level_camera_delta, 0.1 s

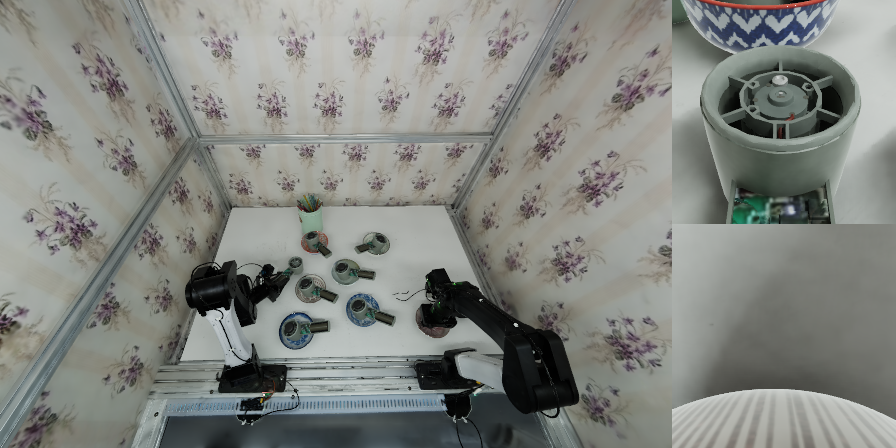R 335 866 284, 1 100 -1, 100 -1 -3, 47. L -202 863 459, 63 28 73, 76 -2 -65, 36. Camera 896, 0 76 65, 100 -1 0

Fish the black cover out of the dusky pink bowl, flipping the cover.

R500505501500500500490 L500500500500500500464
